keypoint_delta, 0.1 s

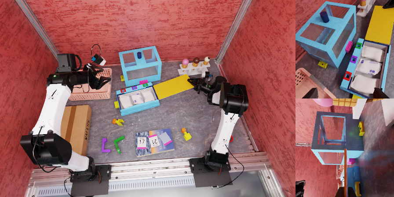R 249 805 627, -82 9 56, 12 99 2, 3. L -225 594 506, 60 55 58, 62 12 -77, 63. Camera 887, -2 85 53, 100 2 0

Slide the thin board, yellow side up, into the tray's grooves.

R498491496502503502501494502 L499565514483529453518540453
